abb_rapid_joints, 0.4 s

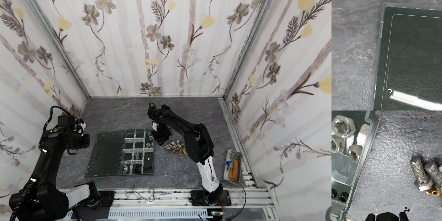R joints 39 119 103 -80 -10 14, 273 -44 100, -20 7 -98, 40 -91 -14, 21. L joints 16 67 59 -64 3 5, 238 365 162, 32 5 -95, 16 -99 0, 20. Camera -130 -74 887, 64 0 -77, -1 -100 0
T_ROB_R: MoveAbsJ [38.5,119.3,103.2,-79.9,-10.2,13.5], vmax, fine, tool0;
T_ROB_R: g_MoveTo 21.3;
T_ROB_L: MoveAbsJ [16.2,66.8,59.2,-63.6,3.1,4.7], vmax, fine, tool0;
T_ROB_L: g_MoveTo 20.3;

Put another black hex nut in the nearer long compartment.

T_ROB_R: MoveAbsJ [42.9,114.5,98.8,-75.7,-15.3,-4.5], vmax, fine, tool0;
T_ROB_R: g_MoveTo 0.0;
T_ROB_L: g_MoveTo 19.9;
